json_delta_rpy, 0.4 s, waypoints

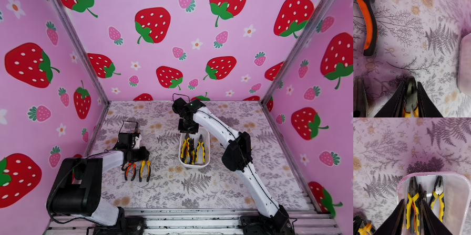R 431 1 92, 22 -1 -97, -15 -99 -2, 36. L 328 235 23, 42 -37 -83, 0 -91 41, 24. Camera -49 63 797, 64 0 -77, -1 -100 -1

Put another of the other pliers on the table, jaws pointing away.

{"right": {"position": {"x": -1.1, "y": -2.9, "z": -5.0}, "rotation": {"roll": -1.6, "pitch": 0.0, "yaw": -0.2}}, "left": {"position": {"x": -8.0, "y": -3.2, "z": -14.0}, "rotation": {"roll": -1.5, "pitch": 1.6, "yaw": -1.0}, "grip": 0.00}}
